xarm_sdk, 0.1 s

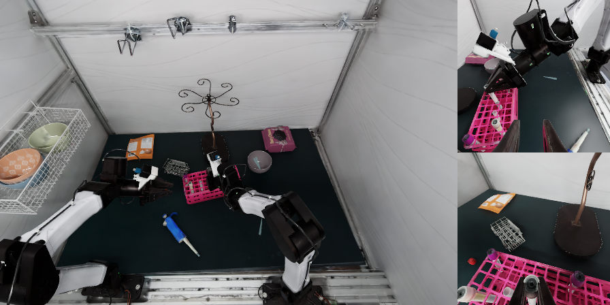R 408 8 133, 72 58 -39, 58 -80 -13, 14. L 265 127 217, 16 -95 -26, -99 -16 -1, 28. Camera -112 -110 876, 64 5 -77, 6 -100 -1
right.set_servo_cartesian([407.9, 7.6, 133.0, -161.1, -65.9, 18.5])
right.set_gripper_position(130)
left.set_servo_cartesian([265.3, 127.0, 217.3, -177.7, -74.7, -82.7])
left.set_gripper_position(257)

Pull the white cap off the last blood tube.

right.set_servo_cartesian([390.6, 12.3, 203.8, -177.3, -72.4, 37.6])
right.set_gripper_position(0)
left.set_servo_cartesian([269.0, 109.2, 207.5, -178.3, -75.0, -87.3])
left.set_gripper_position(261)
